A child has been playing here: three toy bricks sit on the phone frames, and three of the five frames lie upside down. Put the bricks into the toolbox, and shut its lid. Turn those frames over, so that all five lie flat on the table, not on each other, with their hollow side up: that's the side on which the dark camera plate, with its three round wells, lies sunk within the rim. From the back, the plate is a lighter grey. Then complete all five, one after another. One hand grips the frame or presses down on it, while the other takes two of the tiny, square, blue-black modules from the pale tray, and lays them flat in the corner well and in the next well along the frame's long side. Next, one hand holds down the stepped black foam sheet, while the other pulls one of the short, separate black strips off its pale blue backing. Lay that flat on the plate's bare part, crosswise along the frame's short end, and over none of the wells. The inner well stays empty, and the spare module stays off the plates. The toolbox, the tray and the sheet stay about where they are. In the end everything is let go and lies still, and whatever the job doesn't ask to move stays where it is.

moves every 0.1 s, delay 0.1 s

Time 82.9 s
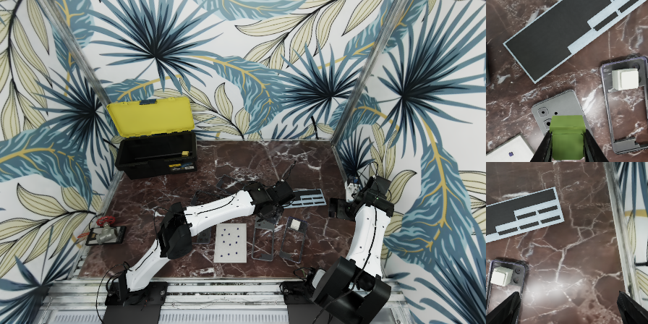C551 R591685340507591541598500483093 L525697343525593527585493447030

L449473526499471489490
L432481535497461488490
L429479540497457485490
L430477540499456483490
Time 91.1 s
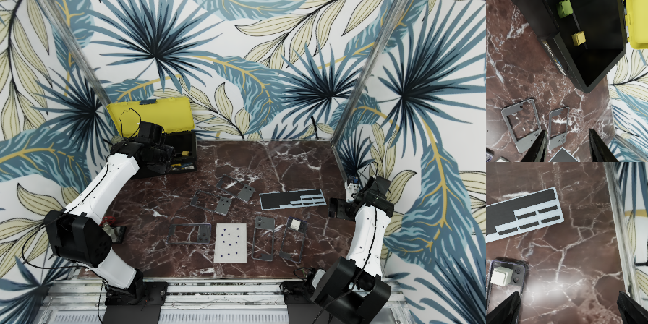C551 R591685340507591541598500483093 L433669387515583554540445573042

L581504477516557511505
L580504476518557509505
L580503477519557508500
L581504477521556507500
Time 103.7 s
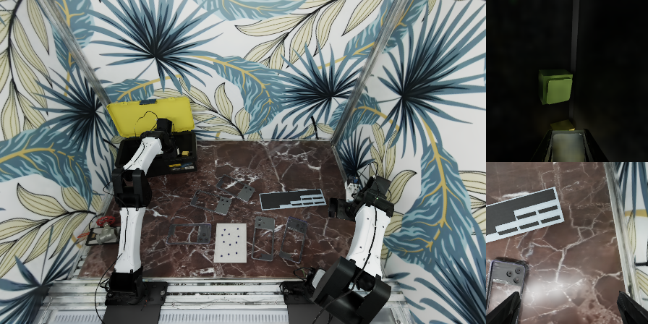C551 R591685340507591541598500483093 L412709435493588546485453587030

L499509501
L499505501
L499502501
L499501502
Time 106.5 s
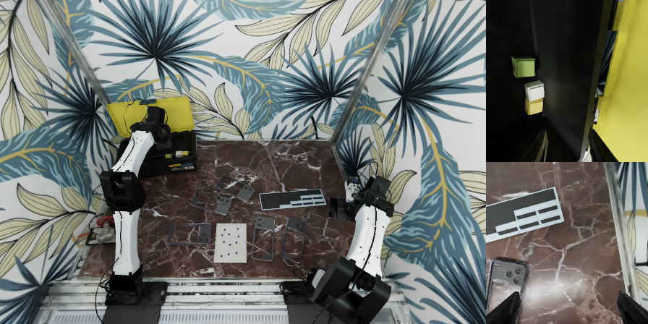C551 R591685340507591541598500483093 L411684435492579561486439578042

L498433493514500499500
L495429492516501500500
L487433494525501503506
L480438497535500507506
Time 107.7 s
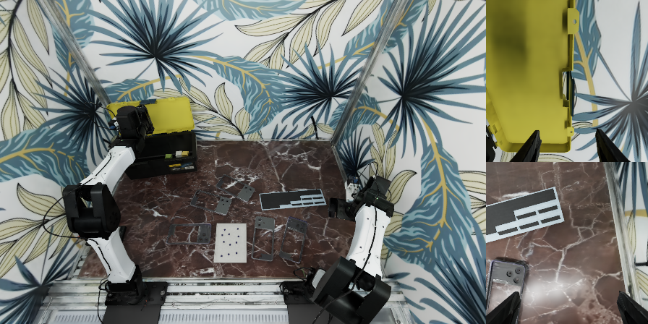C551 R591685340507591541598500483093 L398642437483517597497401517055

L492502535504501502500
L494504528503501501500
L496505522
L496504522
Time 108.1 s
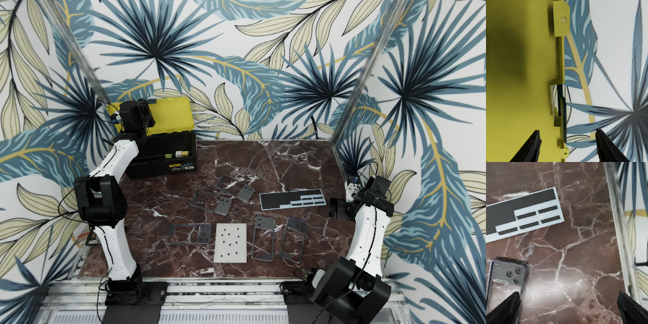C551 R591685340507591541598500483093 L396643446482513598498401513055

L496506522
L495508523
L496509517
L497508512
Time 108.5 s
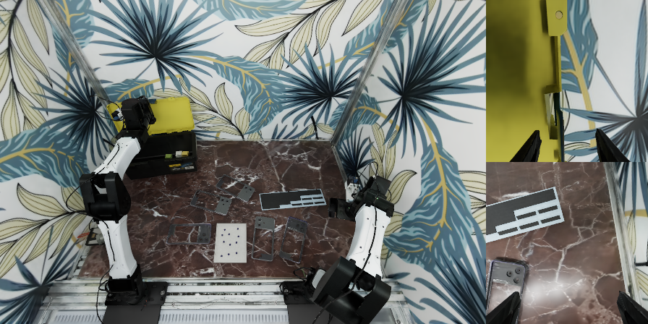C551 R591685340507591541598500483093 L396643451482511598498401511055

L498506508
L499503507
L499503507
L499503507
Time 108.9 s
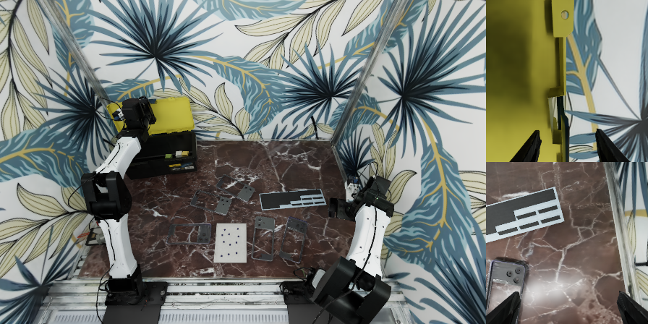C551 R591685340507591541598500483093 L395644452482512598498401512055

L499503506
L500503504
L501500502
L502497501
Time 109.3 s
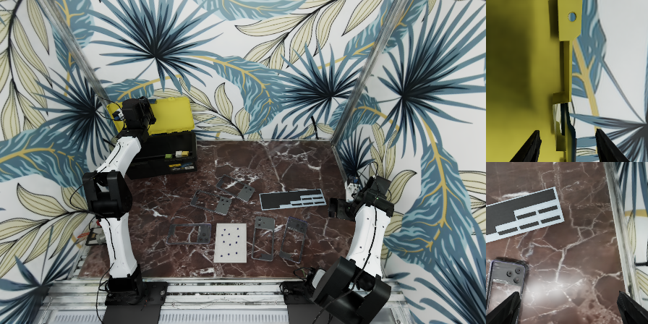C551 R591685340507591541598500483093 L394646454482513598498401513055

L501496501
L501497500
hold
hold
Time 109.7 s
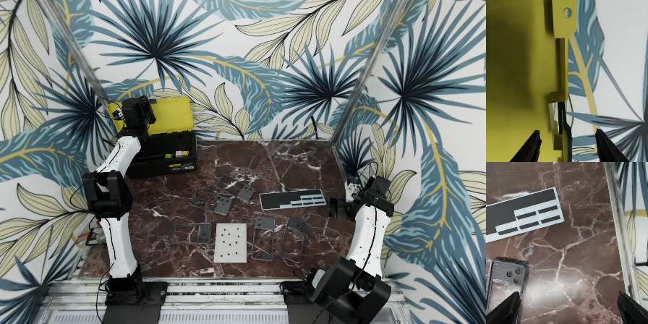C551 R591685340507591541598500483093 L395645454483512598498401512055

hold
hold
hold
L500502500
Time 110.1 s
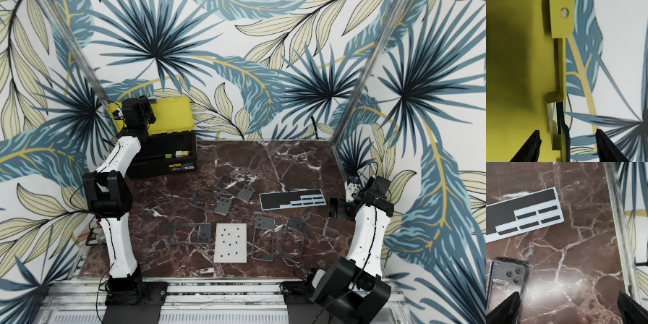C551 R591685340507591541598500483093 L395644454483511598498401511055

L500502500
L500503500
L501503500499500500485
L502503500499500500485
L502503500499500500460
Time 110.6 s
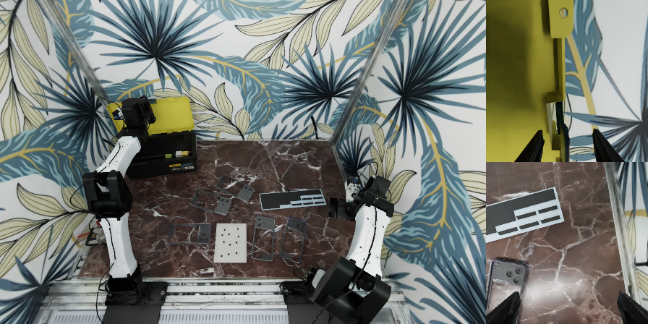C551 R591685340507591541598500483093 L395644454483511598499401511045

L502503500499500500460
L502503500499500500474
L502502500
L502502500
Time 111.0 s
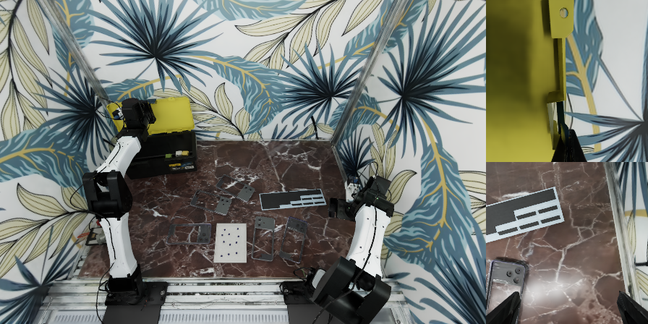C551 R591685340507591541598500483093 L395644454483511598499401511004

L502502500
L502504495
L502505491
L503506482501500499497
L504506475
L505507467499500499497
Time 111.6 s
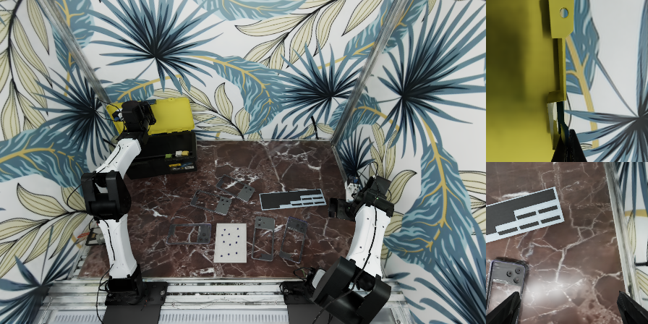C551 R591685340507591541598500483093 L395644451483508598500400508004

L505507463499499499497
L507509456498499499497
L507512452498499499497
L508517449498499499497
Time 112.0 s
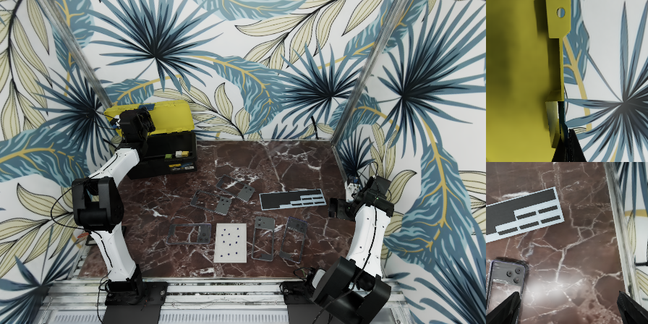C551 R591685340507591541598500483093 L397643440484503599500400503004

L509521448498499499497
L508526449499499499497
L509530450
L508534454499499499497
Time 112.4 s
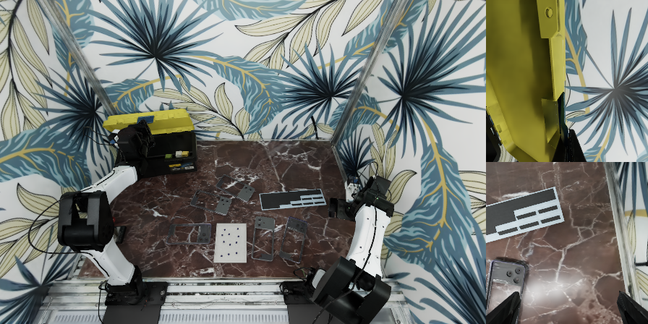C551 R591685340507591541598500483093 L399648423484500599501400500004

L508536457500499500497
L507538462
L507539465500499500497
L505537472501500500497
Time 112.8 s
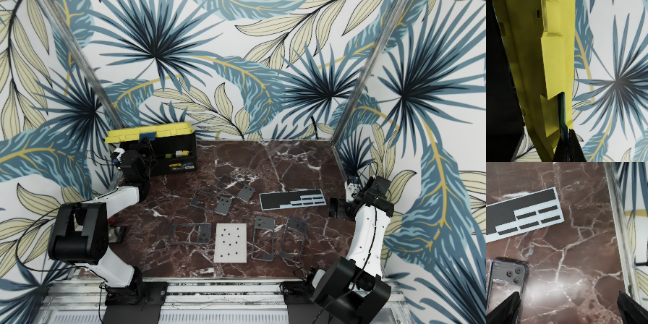C551 R591685340507591541598500483093 L401657411483498599501400498004

L504533476
L503524482504500500497
L502518487505500501497
L502511490504500500514
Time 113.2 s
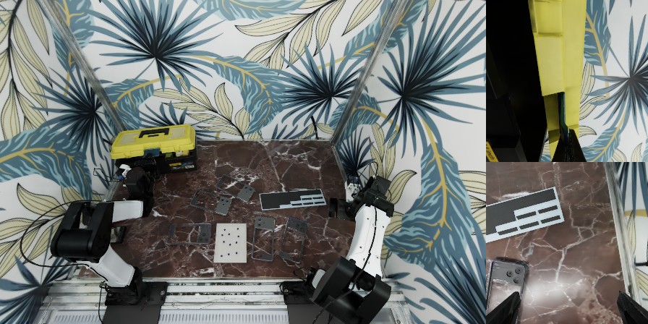C551 R591685340507591541598500483093 L403673401483501599501400501004

L502509492501500500506
L502510492497500499510
L502507495497499499500
L501507496497499499516
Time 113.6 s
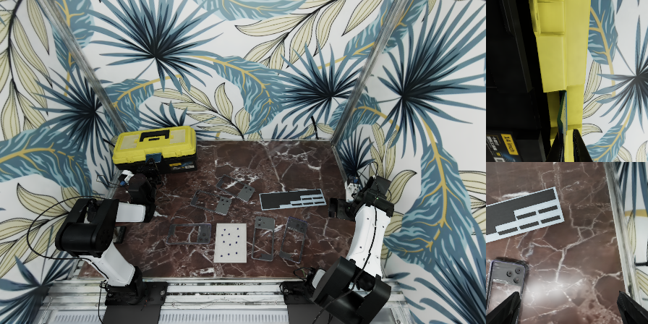C551 R591685340507591541598500483093 L403678399483503599501400503013

L501508496497499499513
L501523493493500498523
L501538490489500497517
L501541492484499496517
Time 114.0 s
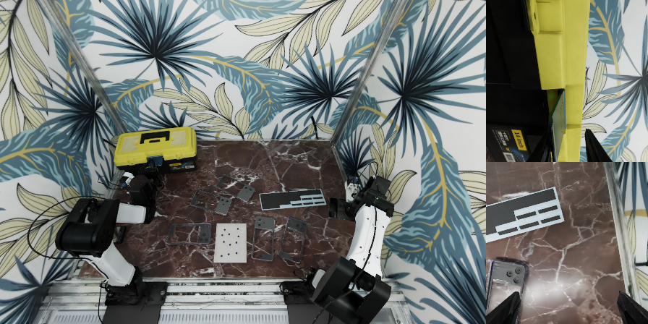C551 R591685340507591541598500483093 L403682398483507598500400507039

L501537495481499496509
L501524501481500496505
L500520504480500496500
L499513507483500497500
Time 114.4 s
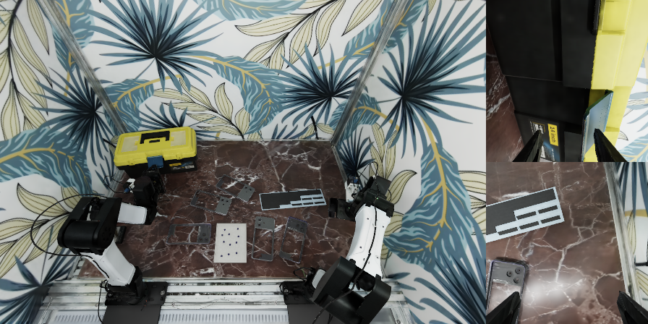C551 R591685340507591541598500483093 L404693397483524596497403524052

L500509507485500497500
L500506507490500498500
L499504507493500498500
L498501507496500499500
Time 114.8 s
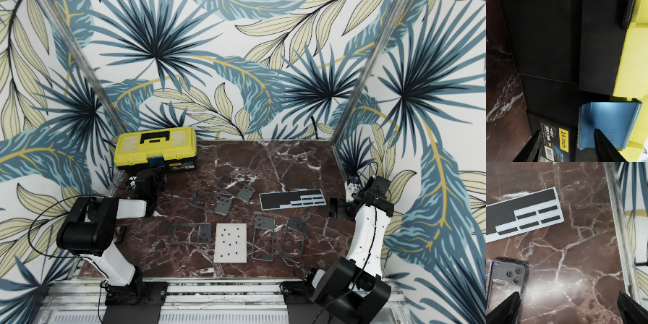C551 R591685340507591541598500483093 L404697399484536592495407536052

L498500507
L497499506
L497498505
L497497504
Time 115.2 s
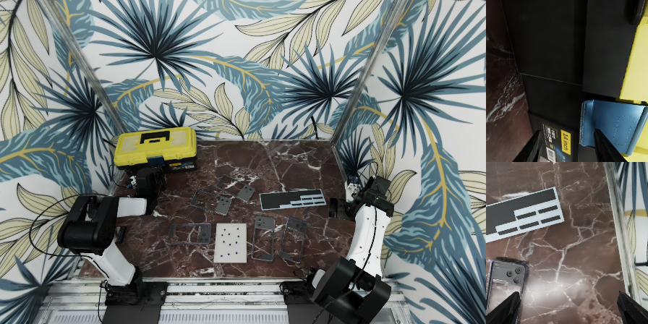C551 R591685340507591541598500483093 L404698400484538591495408538052

L497497504
L497496504
L497496504
L497496503
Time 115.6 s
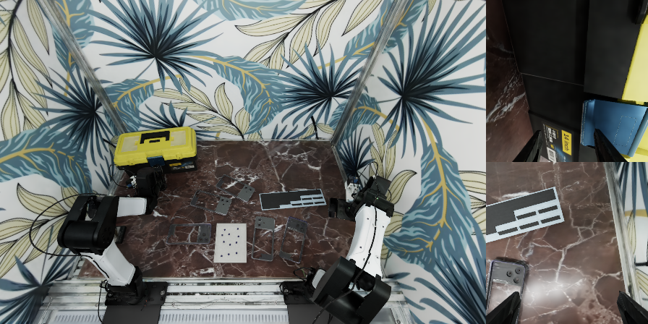C551 R591685340507591541598500483093 L404698400485539591495408539052

L498496502
L499497501
L499497501
L499497501
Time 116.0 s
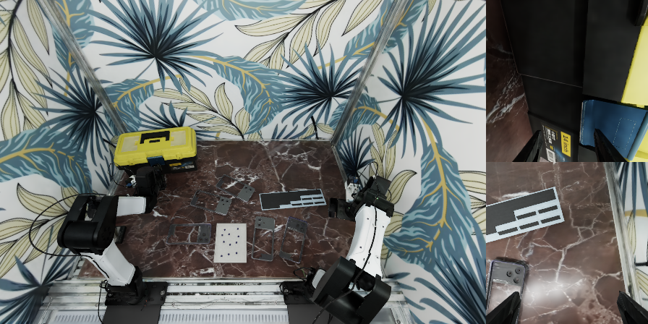C551 R591685340507591541598500483093 L404698401485540591495408539052

R475495512510498507500 L502487484
R450491524520495513500 L505477468
R429487533528492521500 L509470453
R423482538531491525500 L512470447
R424479543530489530500 L529491453488507499507
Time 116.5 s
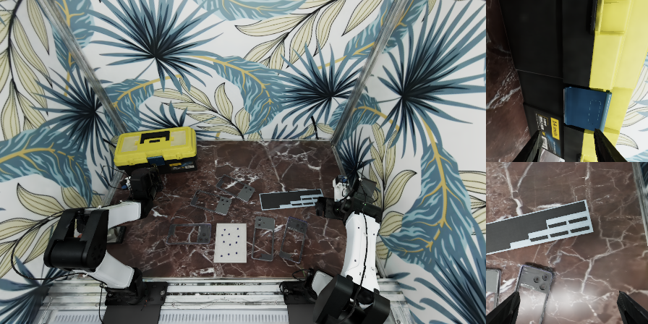C551 R576684345494583555599513491093 L404688393485535592494407535052

R424477545528486532500 L543513459475514498507
R424475546526483534500 L561534466461522497513
R423472545524480535500 L573542471453527496510
R422470545521477535500 L581546470448529495515
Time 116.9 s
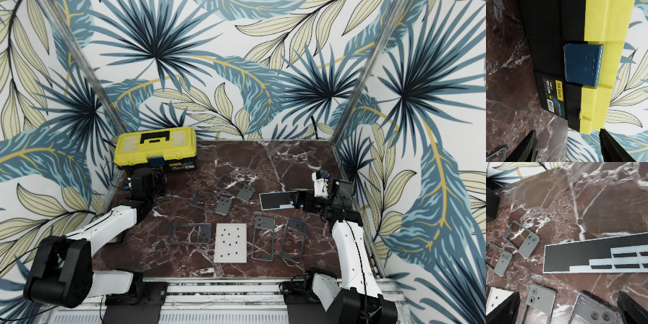C551 R552682356462563568591541513093 L418684385498550587498413550065

R421468543519474535500 L581555465444529496510
R420464541516470533500 L579559457441527497515
R420463538515467532500 L577555453440525497510
R421459537513464530500 L567550451443520499512
